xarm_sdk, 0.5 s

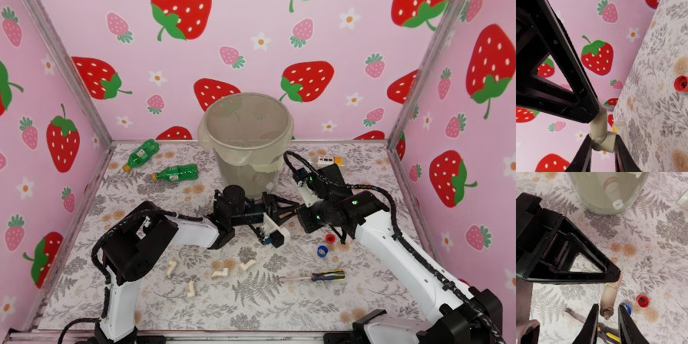R 282 -165 190, 48 27 -83, 48 -88 -1, 22. L 317 -141 163, 16 -98 -6, -21 2 -98, 22. Camera -146 -43 875, 64 0 -76, -1 -100 -1
right.set_servo_cartesian([281.8, -165.5, 189.7, -179.5, -33.7, 28.2])
right.set_gripper_position(196)
left.set_servo_cartesian([317.4, -141.3, 163.5, -93.3, -11.5, -169.9])
left.set_gripper_position(197)

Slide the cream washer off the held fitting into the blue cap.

right.set_servo_cartesian([283.0, -165.0, 189.8, -180.2, -34.0, 27.9])
right.set_gripper_position(81)
left.set_servo_cartesian([317.3, -141.3, 163.4, -93.1, -11.3, -169.6])
left.set_gripper_position(105)
